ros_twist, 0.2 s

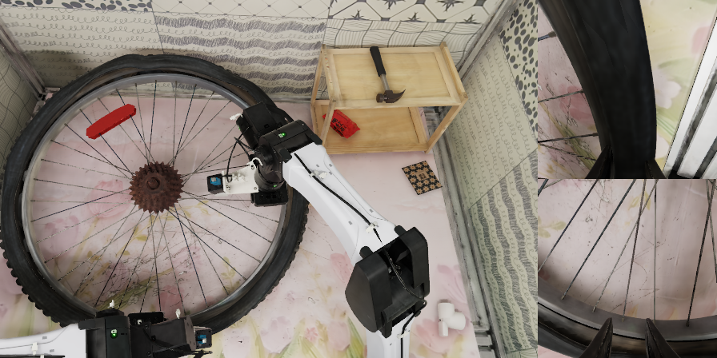R 367 -61 156, 15 15 -98, 97 16 17, 31. L 88 131 60, 23 -3 -97, -97 -9 -23, 28. Camera 5 -56 881, 48 -3 -88, 2 -100 4

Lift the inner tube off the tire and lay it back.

right_twist: {linear: {x: -0.246, y: 0.078, z: -0.072}, angular: {x: 0.18, y: 0.08, z: -0.96}}
right_gripper: {position: 0.032}
left_twist: {linear: {x: 0.000, y: 0.000, z: 0.000}, angular: {x: 0.00, y: 0.00, z: 0.00}}
left_gripper: {position: 0.023}
